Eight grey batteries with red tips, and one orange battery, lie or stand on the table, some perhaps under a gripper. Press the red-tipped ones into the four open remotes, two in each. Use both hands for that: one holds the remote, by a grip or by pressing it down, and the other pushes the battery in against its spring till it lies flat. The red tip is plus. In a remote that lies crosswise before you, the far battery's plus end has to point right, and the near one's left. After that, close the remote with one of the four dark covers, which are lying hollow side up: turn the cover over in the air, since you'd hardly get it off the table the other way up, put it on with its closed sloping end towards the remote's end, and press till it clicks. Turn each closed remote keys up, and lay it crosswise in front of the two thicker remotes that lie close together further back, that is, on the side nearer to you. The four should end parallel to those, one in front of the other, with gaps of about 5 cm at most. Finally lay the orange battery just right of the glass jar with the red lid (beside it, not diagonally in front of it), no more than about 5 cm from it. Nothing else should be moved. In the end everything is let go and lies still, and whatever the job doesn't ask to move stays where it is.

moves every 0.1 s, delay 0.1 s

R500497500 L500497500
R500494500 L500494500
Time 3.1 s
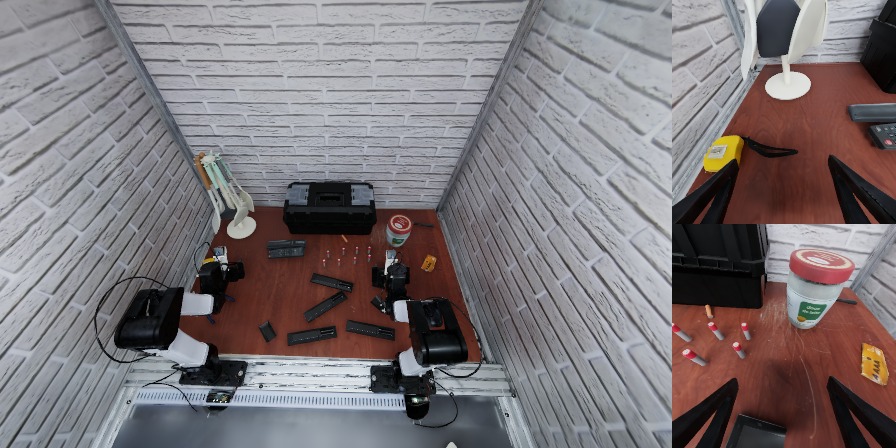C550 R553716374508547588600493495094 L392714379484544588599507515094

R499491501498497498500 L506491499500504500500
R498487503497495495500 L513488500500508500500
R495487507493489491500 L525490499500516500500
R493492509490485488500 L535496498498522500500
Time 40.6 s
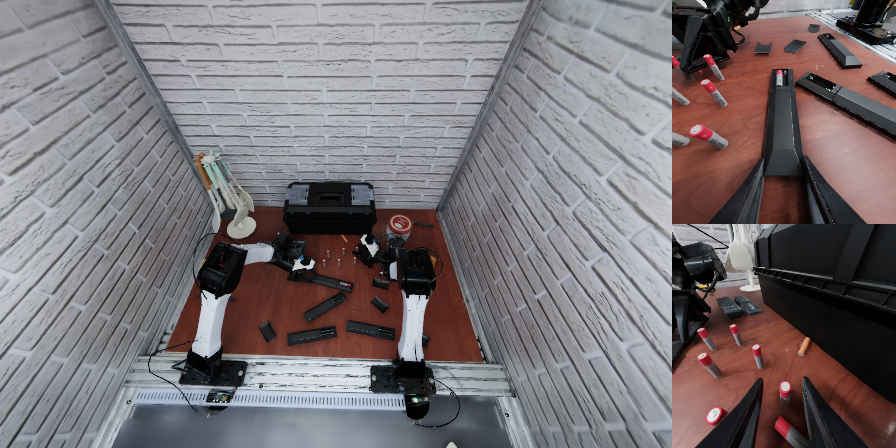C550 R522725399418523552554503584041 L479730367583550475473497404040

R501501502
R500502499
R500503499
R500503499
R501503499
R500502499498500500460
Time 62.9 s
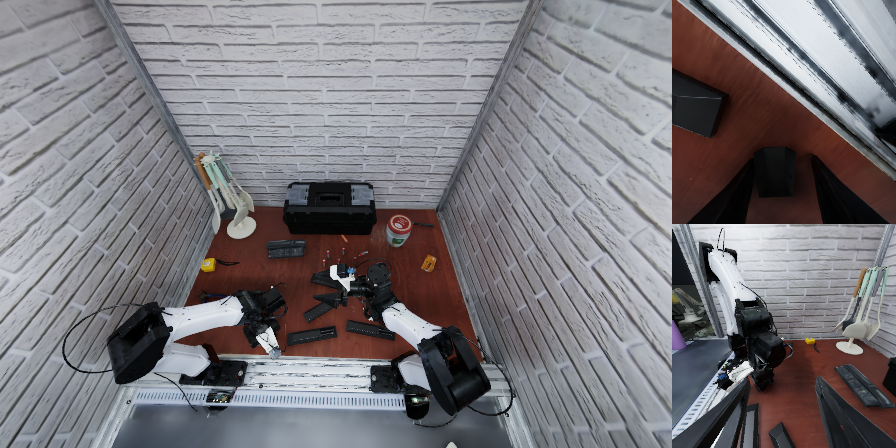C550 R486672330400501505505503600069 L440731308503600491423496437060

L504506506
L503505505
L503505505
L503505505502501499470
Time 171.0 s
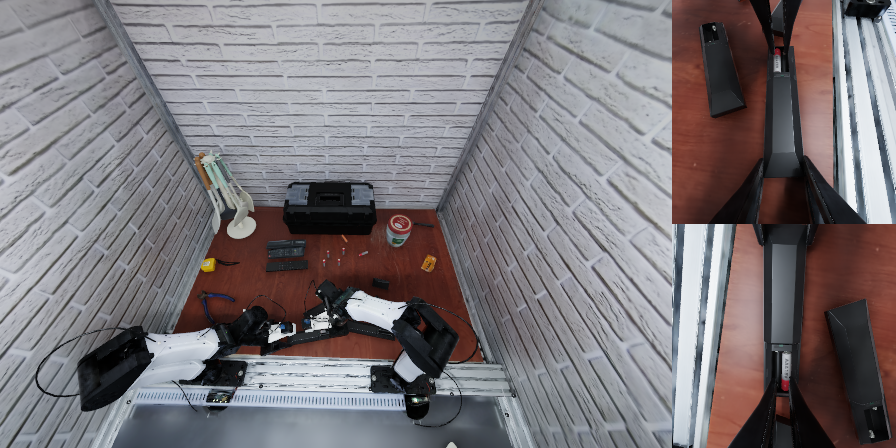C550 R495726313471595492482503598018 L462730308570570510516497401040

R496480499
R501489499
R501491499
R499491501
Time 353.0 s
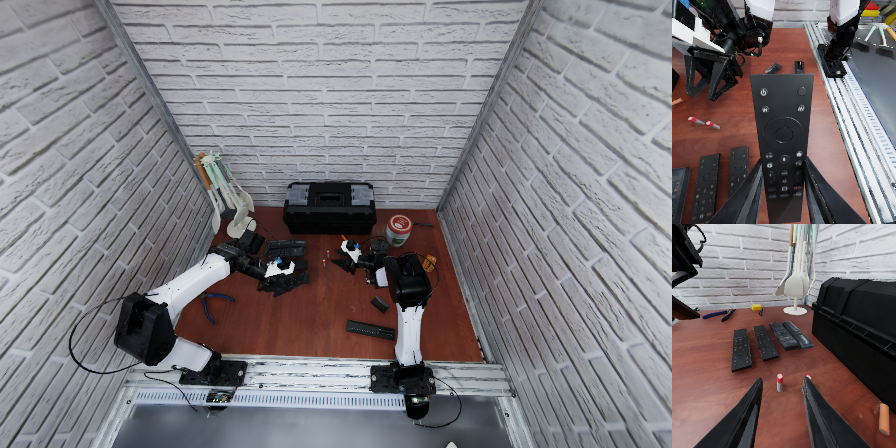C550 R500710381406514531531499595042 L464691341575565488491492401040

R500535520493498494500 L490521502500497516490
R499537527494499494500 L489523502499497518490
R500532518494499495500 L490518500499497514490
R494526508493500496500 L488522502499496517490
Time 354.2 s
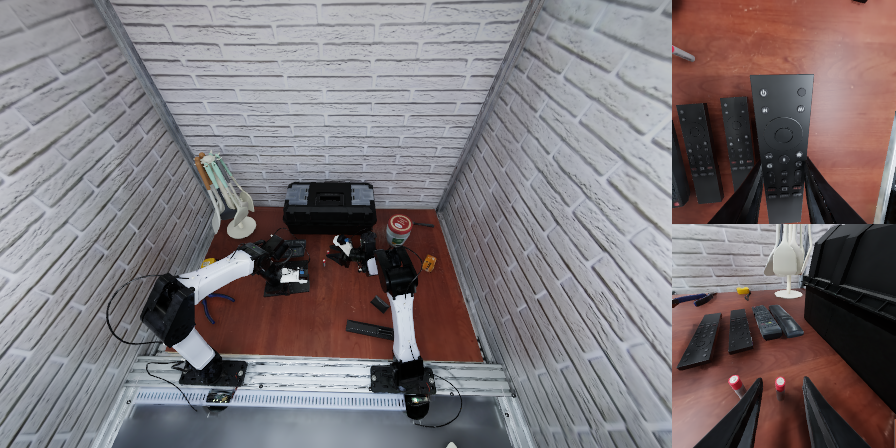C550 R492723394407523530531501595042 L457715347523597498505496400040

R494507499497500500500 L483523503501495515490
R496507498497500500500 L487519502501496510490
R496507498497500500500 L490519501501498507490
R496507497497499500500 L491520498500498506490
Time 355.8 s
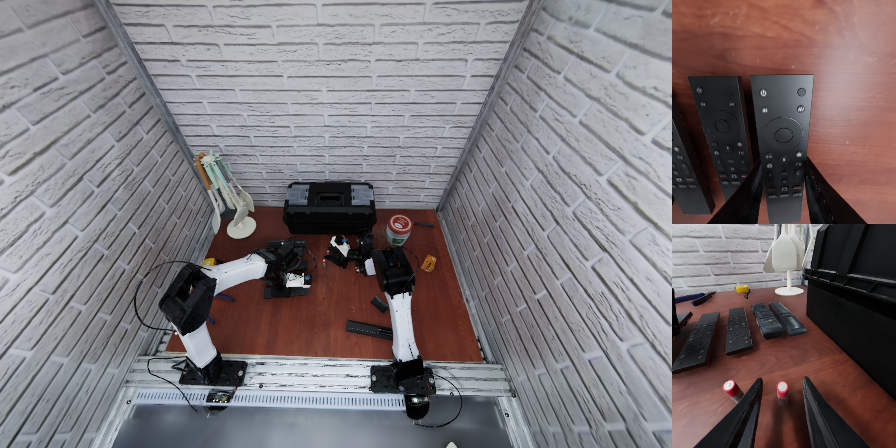C550 R491725394408524529531503595042 L455727350512599502510501400041

L492507492497500504490
L494504495498500503490
L495502495
L497501496
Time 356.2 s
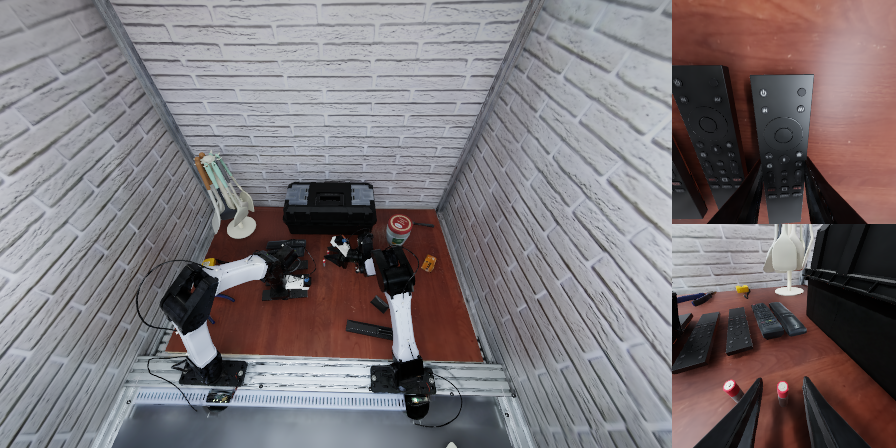C550 R491725394407524529531503595042 L454729349509600500510499400041

L498500498
hold
hold
hold
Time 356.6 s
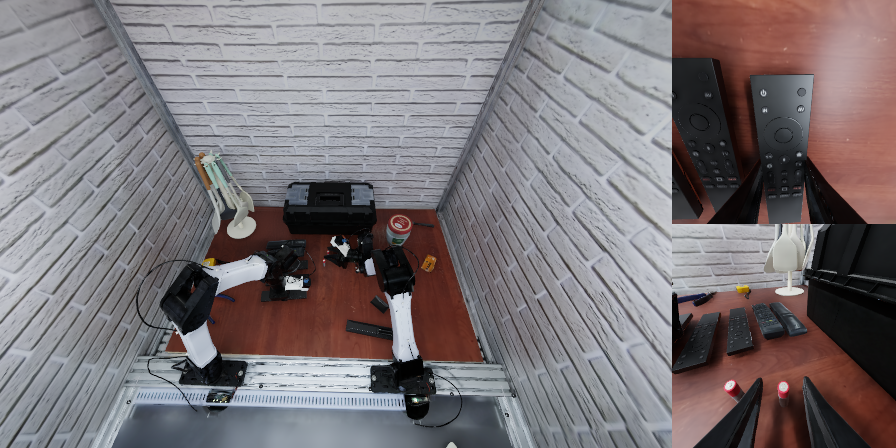C550 R491725394407524529530503595042 L453729348508600499510498401041

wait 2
L501502500
L501505500
L501505500500500499515
L501504501500500499515
L502503502501500499512
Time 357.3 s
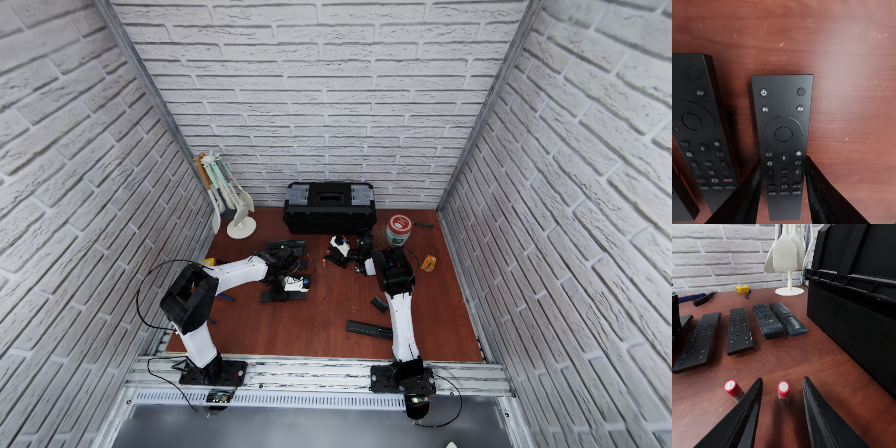C550 R491725394407524529530503595042 L452730347507600499510498401054

L502502502
L502502502
L502502502
L502499502
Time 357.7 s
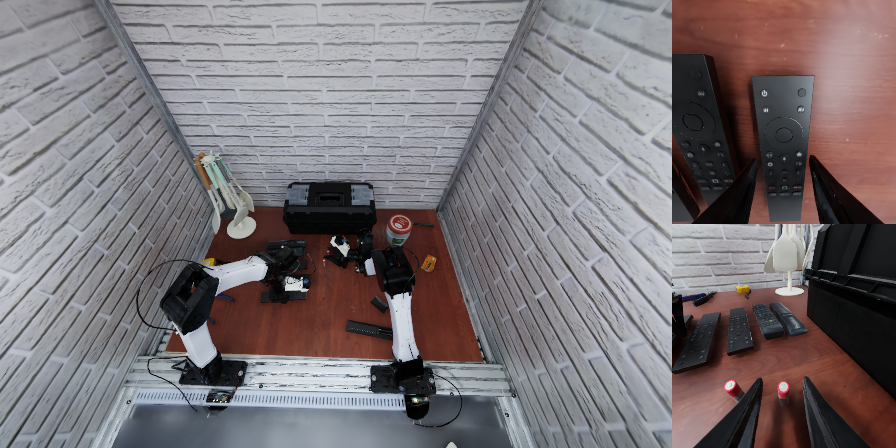C550 R491725394407524529530503595042 L453730348508600499510498401055

L501496501
L501487500
L501479500
L506463499500500497505
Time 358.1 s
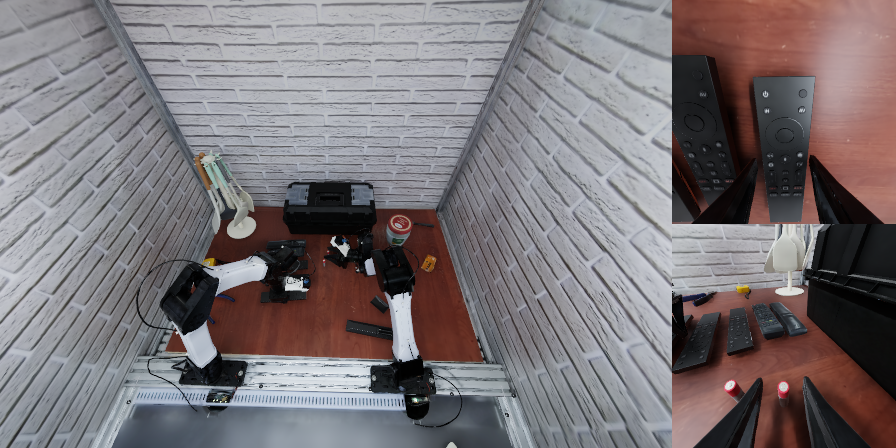C550 R491725394407524529530503595042 L452730347507600498510497401055

L512449498501501495505
L526454491501502488500
L536467483499504483500
L532483480497503485500
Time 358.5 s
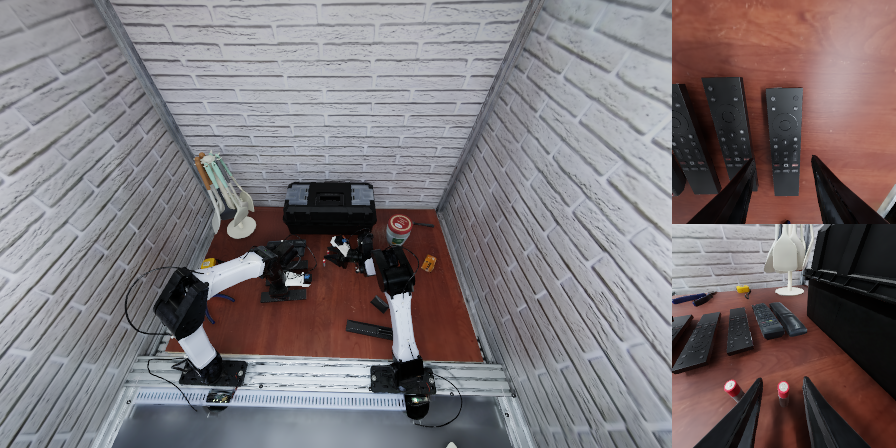C550 R491725394407524529530503595042 L457719347513599501508500400059

L535492480496503483500
L539495480497503481500
L538494484499503481500
L544491485500503478500
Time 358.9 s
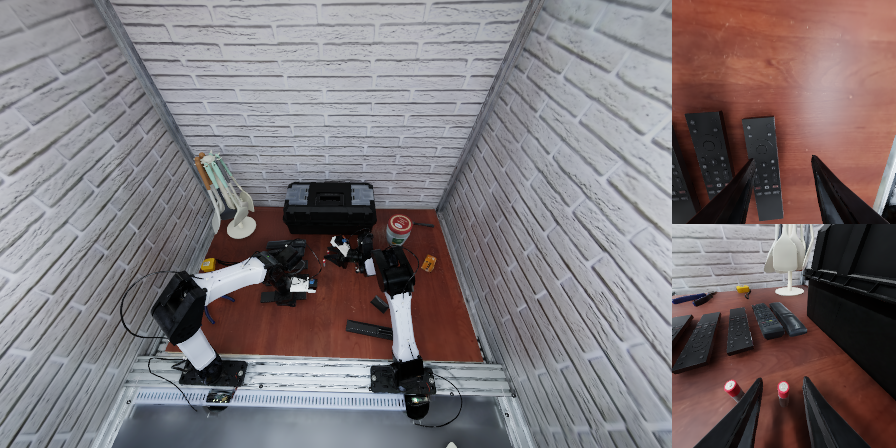C550 R491725394407524529530503595042 L465720340524597495503494400059

L547490486501503476500
L543489489501503478500
L546489488501503476500
L550487488501503475500
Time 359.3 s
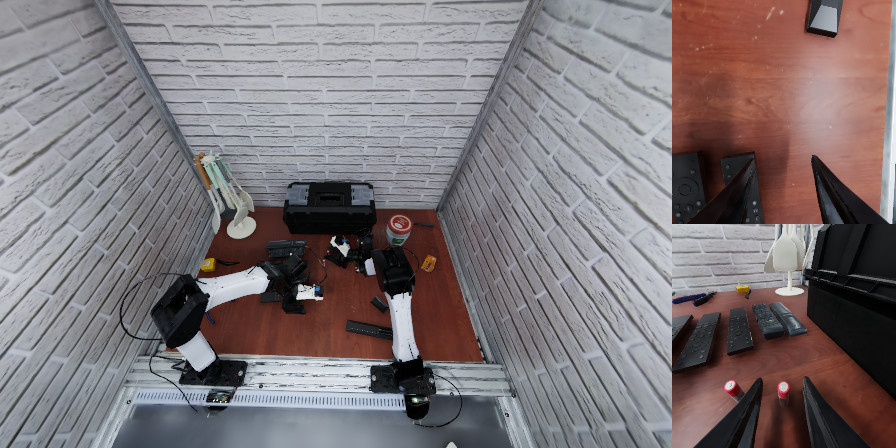C550 R491725394407524529530503595042 L475721334538592492499492400059

L545488489501503477500
L548486488501504476500
L550486489500504474500
L545488489500504477500
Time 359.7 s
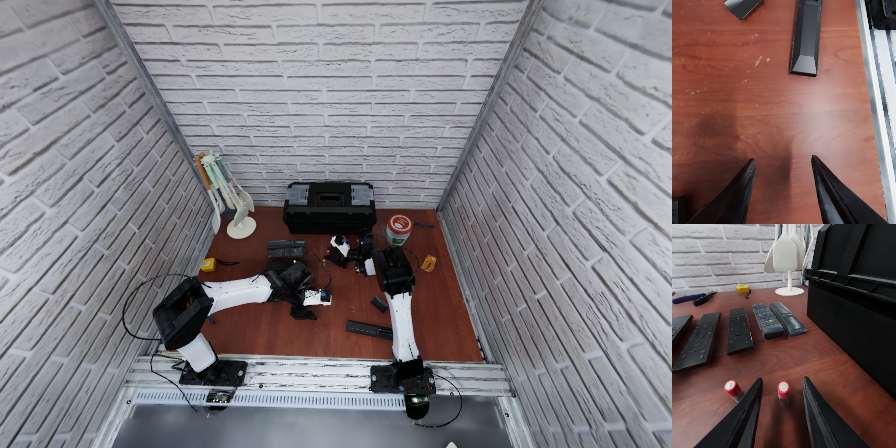C550 R491725394407524529530503595042 L486721329553584491494493400059

L547491487499504477500
L549492487499504476500
L544492488499504478500
L542490489500504478500
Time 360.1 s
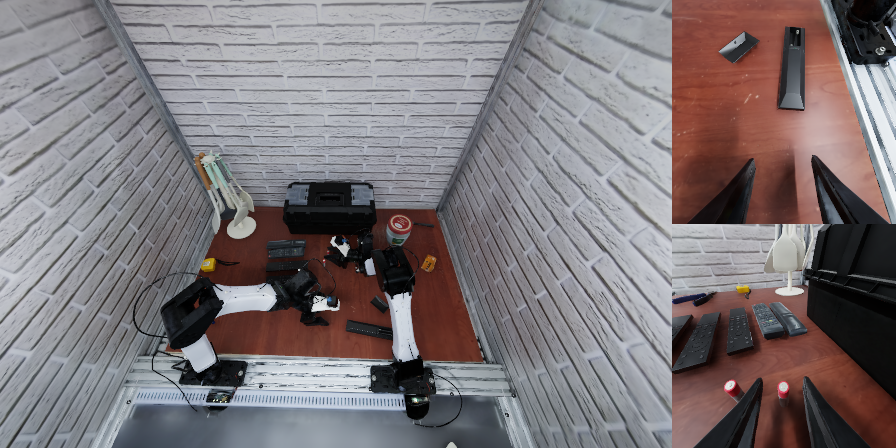C550 R491725394407524529530503595042 L497722324567574488489493401059

L540487492500504479500
L538487492501504480500
L533488492500504482500
L524488495501503485500
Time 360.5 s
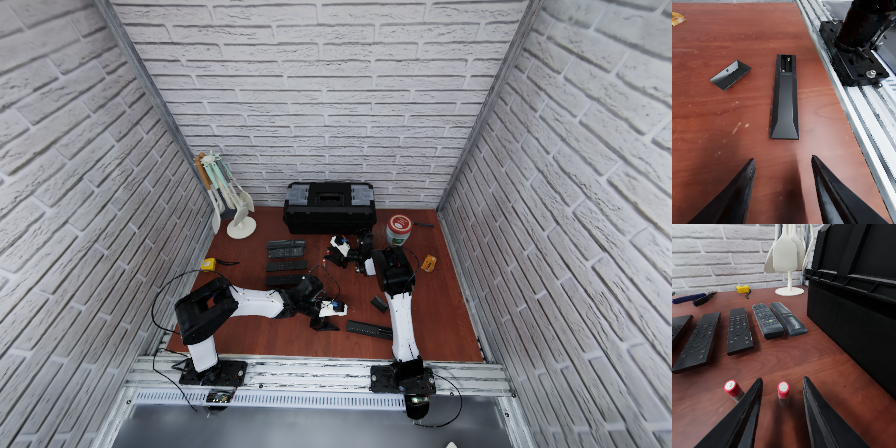C550 R491725394407524529530503595042 L506723321576563485485494401059

L520490497501502487500
L517493498501502489500
L515496497500502490500
L514497496500502491500
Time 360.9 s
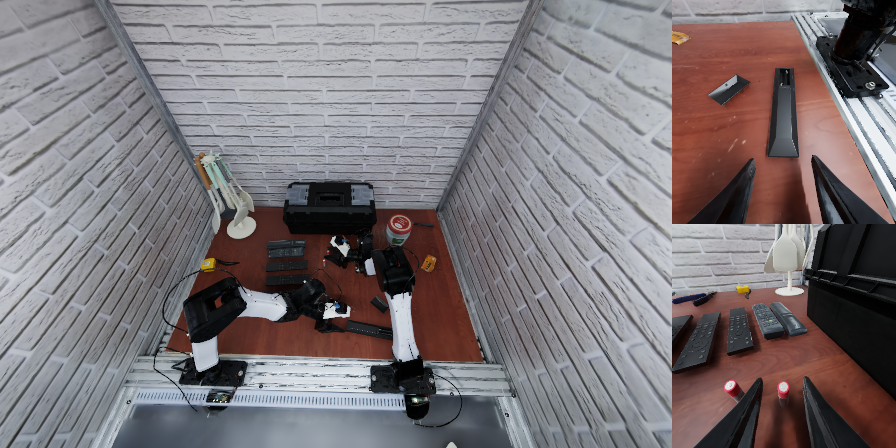C550 R491725394407524529530503595042 L510724320581557484484495401059

L512497496500502492500
L511497497501502493500
L509498498501502494500
L507497499501502494500
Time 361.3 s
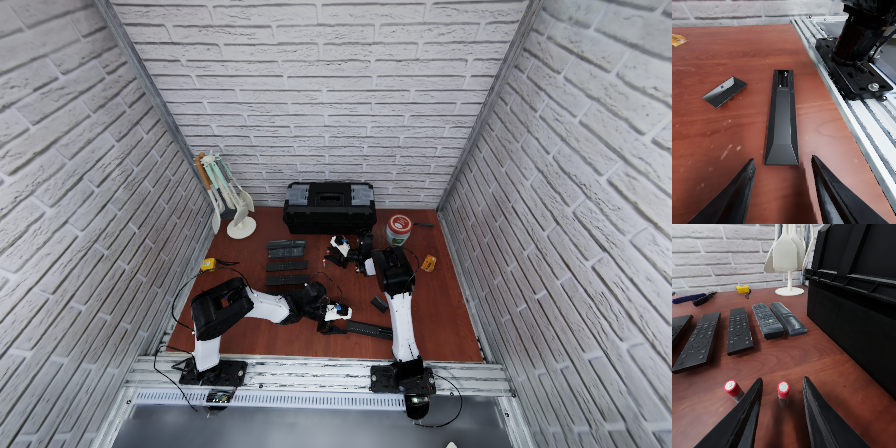C550 R491725394407524529530503595042 L512725319582555484484495401059

L506495499501502495500
L505493498501502495500
L505492499501502495500
L505493499500502495500
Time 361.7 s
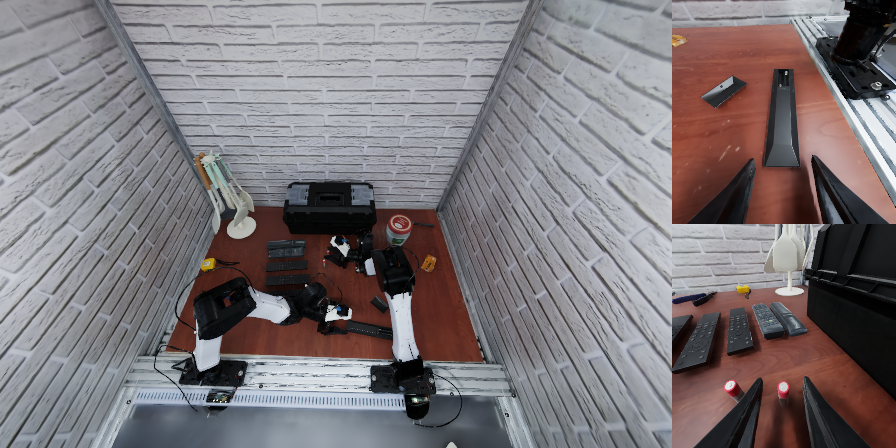C550 R491725394407524529530503595042 L512726319582554484484496401059

L505493498500502496500
L504494499500502496500
L503496499
L502498500
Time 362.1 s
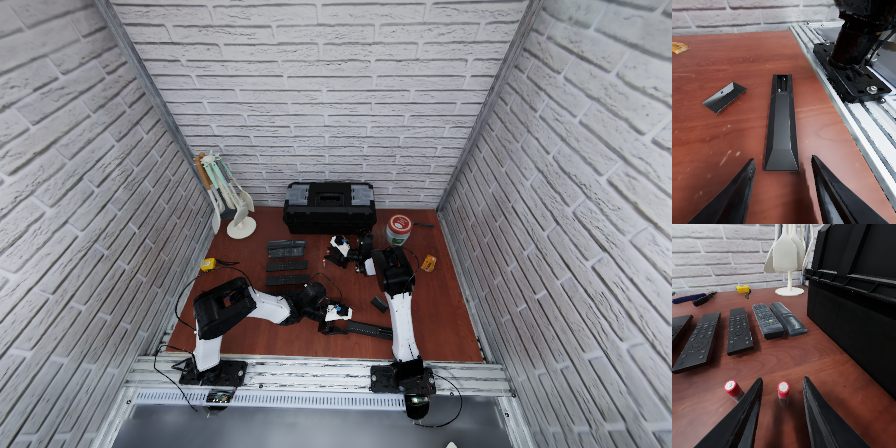C550 R491725394407524529530503595042 L513725319584552483482497402059

hold
hold
hold
hold
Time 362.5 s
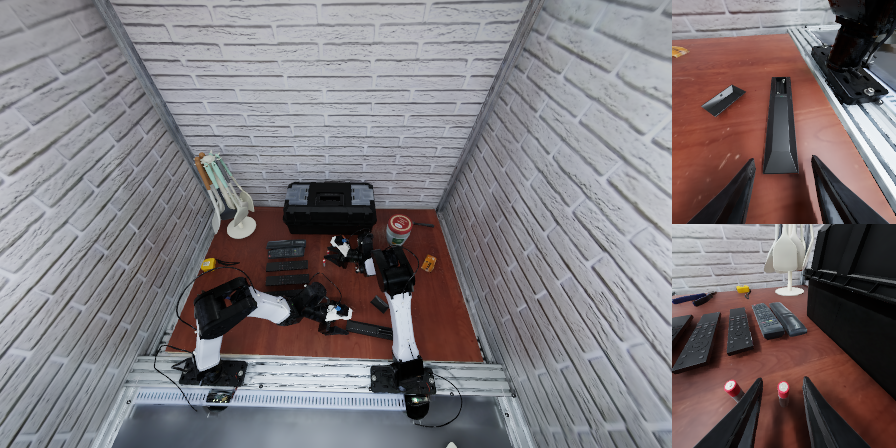C550 R491725394407524529530503595042 L513725319584551482481497402059

R500500500500500500460
R500500500500500500460
R500500500500500500479
R500501499500500500491
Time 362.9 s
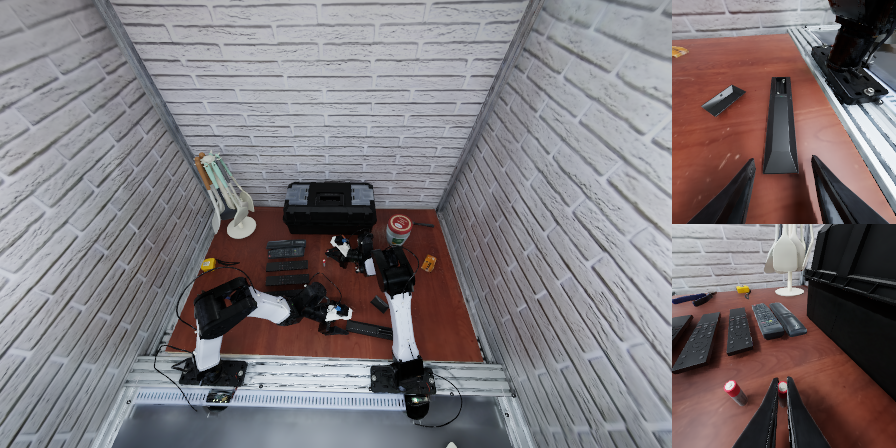C550 R491725394407524529530503595009 L513725318584551482481497402059

R500500499500500500491
R500501499500500500491
R500498499 L501505501
R500496500 L502510501
R500488500 L502513501
R500480500 L503512502501501500500
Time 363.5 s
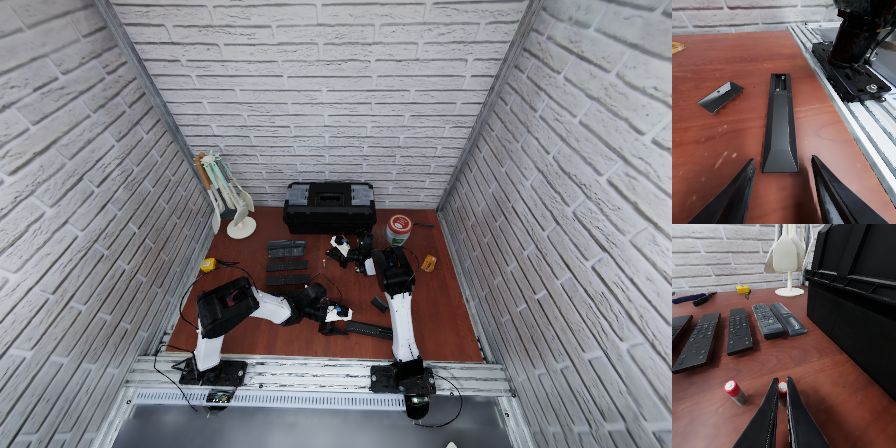C550 R491725394407524529530503595009 L513727318584552482481496402059

R501472496500499498491 L504506503
R502468492500499496491 L504503503
R503470486500498493491 L502505502
R505478481498497491491 L501506501
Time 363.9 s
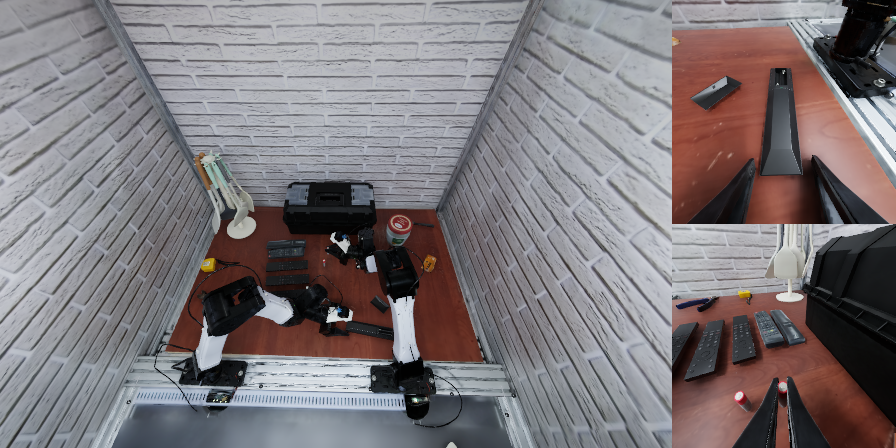C550 R491716393407524529530501595009 L514729319584551482481496402059

R507489475496496487491 L500506500
R508497471495495484491 L499506500
R509501468495495482491 L499506500
R509500467496494482491 L499506500
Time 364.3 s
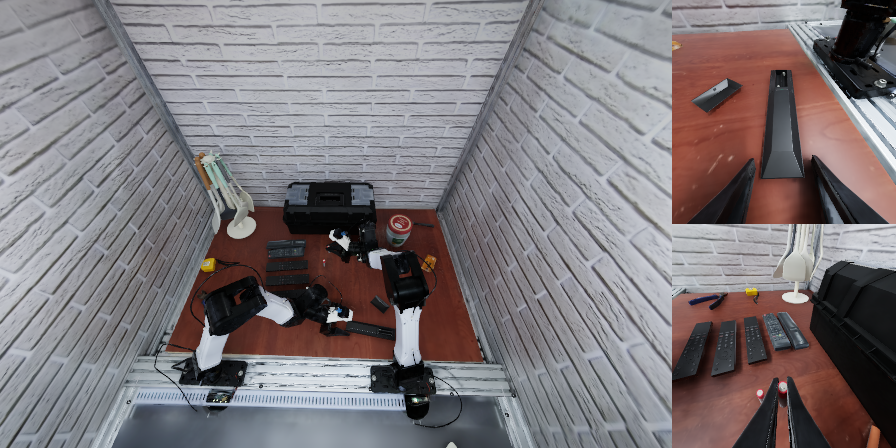C550 R493708388409533525526497597009 L514730319585550482481497402059

R508498467497494482491 L498506500500500502470
R508496468497493481491 L498506500500500502470
R507497467497493481491 L497506499500500502484
R508498466497493481491 L497506499500500502490
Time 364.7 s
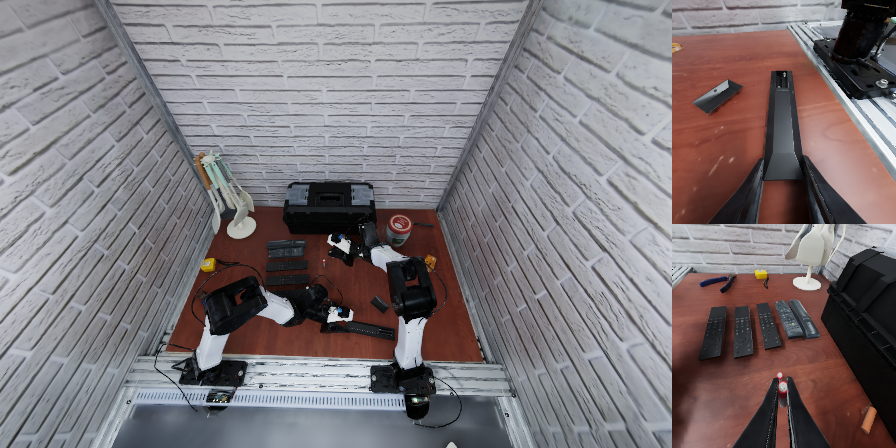C550 R495706380414547520520494598009 L515730319585549482480497402040

R509501464497493481491 L497505499500500502490
R510502464497493481491 L497506499500500502490
R510502466497493481491 L497499499
R511502466497493481491 L497492499
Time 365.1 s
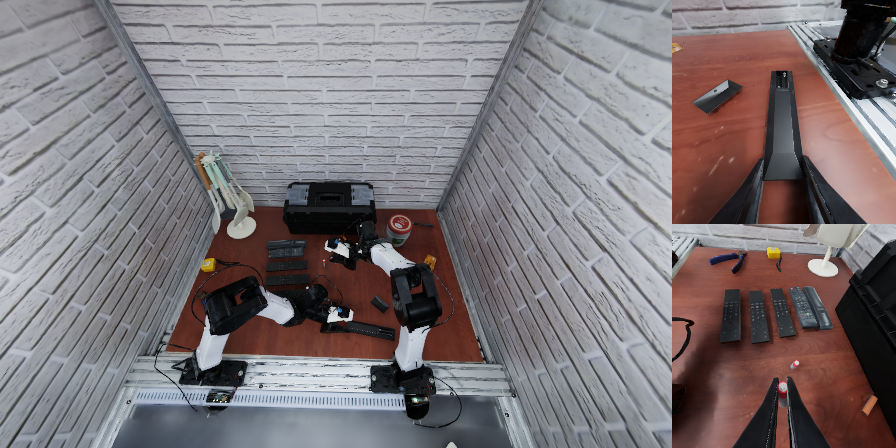C550 R497704372422561515512492599009 L515730319585549482480498402040

R511503466498493481491 L492489499
R511505466498493482491 L487484500
R511507466498493482491 L475484502500498501490
R512509465497493481491 L465485504500496500490
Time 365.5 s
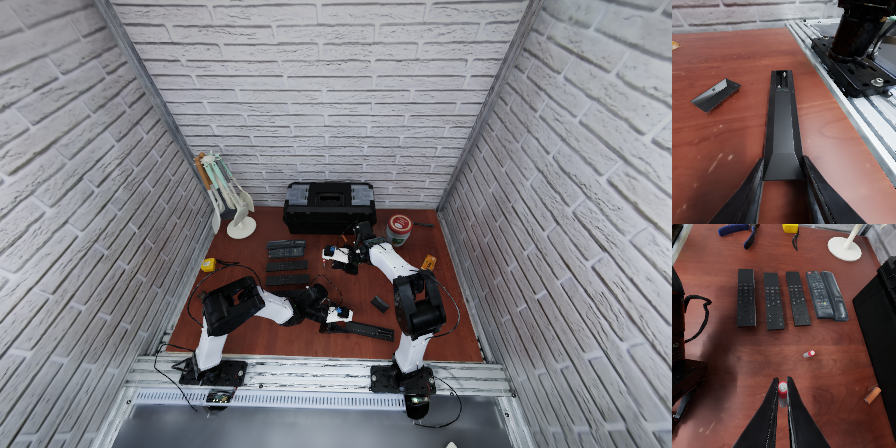C550 R499704364432572511505490599009 L513729318584551481480497402040

R513513464496493481491 L458486509500491499490
R514516462496493481491 L458486513501487498490
R513515469496495485491 L473486511501489497490
R514516469496495485491 L474486515502487496490
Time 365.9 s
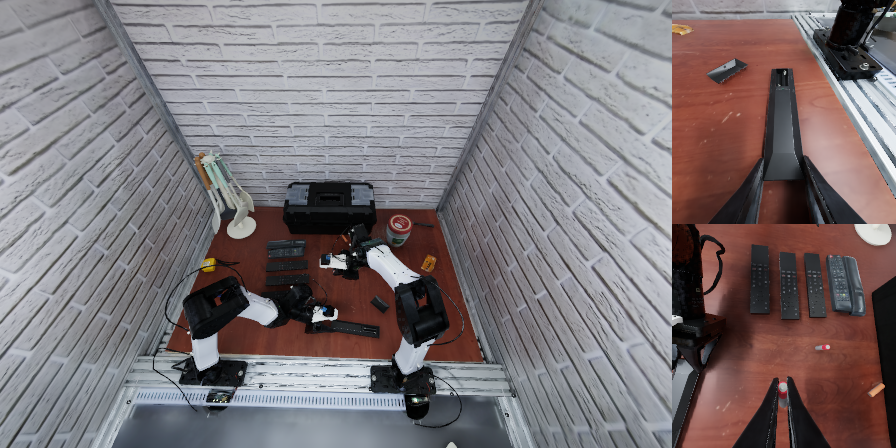C550 R501705357442581508497488599009 L499729319583554486487495401040

R514517469496495484491 L472486519502484496490
R512514473496496487491 L476486518502486496490
R512515470496495486491 L475486520503484496490
R514517469496495484491 L474487522503482496490
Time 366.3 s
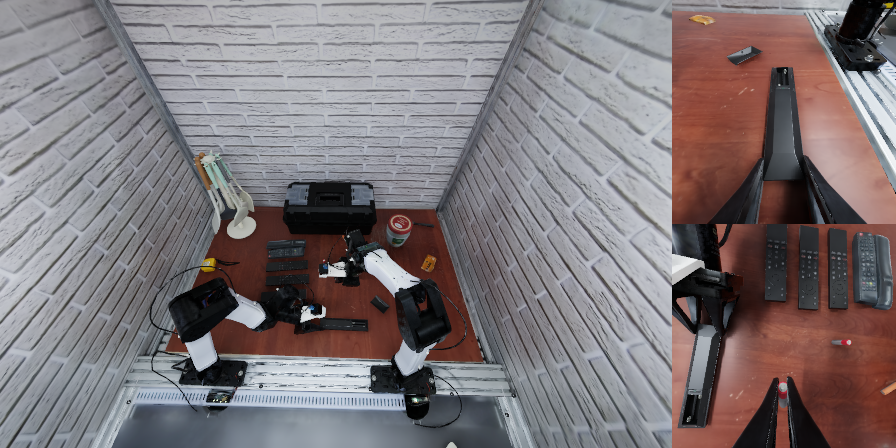C550 R503709352452587505491489599009 L490729322584554495497494400041

R515521464496494482491 L474488523503480496490
R516522463496494481491 L480488524503479496490
R517522466497494482491 L491489522504482495490
R516520471497495484491 L496491520503484495490
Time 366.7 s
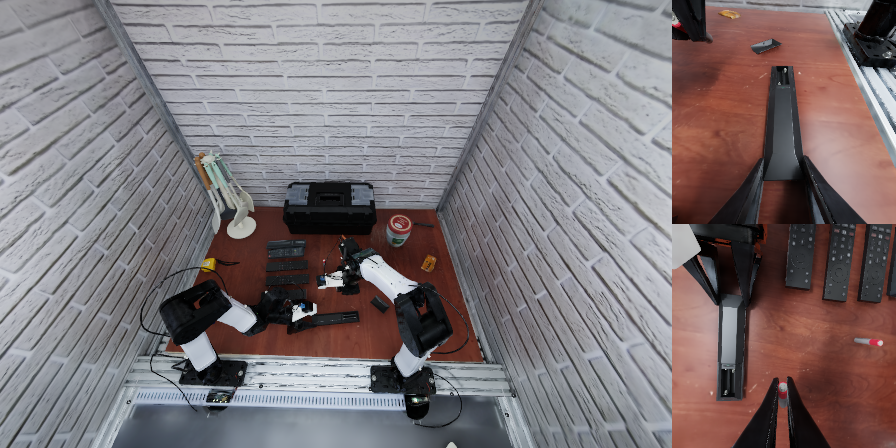C550 R504713344463593503485491598009 L483730325584554506511495401040

R515517476497497487491 L498492518503487496490
R513515481497498489491 L500493514502491496490
R512514484497498491491 L500495510502493497490
R510513485498498492491 L500496507501495497490
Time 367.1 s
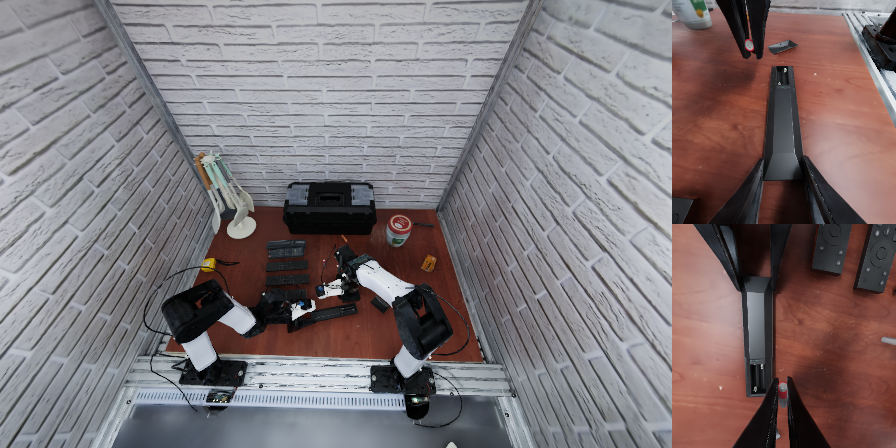C550 R506718340473596501480493598009 L482730328583553515519497402040

R509511487498499494491 L499496505501495497490
R508511487497499494491 L499498504500496497490
R508511489497499495491 L499499503500496498490
R507510489497499495491 L498500503500497499490
